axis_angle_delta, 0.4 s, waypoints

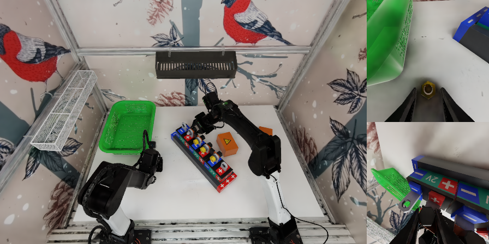R 458 7 142, 15 56 -81, -68 -53 -50, 26. L 362 216 17, 75 -3 -66, -6 -100 -2, 42. Camera -111 72 887, 64 -1 -77, -2 -100 0

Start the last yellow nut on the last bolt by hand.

right position: -0.2 0.3 -0.1; rotation: 0.45 0.28 0.85 0.6; gripper: 0.0
left position: 0.6 -0.1 -0.7; rotation: -0.83 -0.33 -0.46 0.8
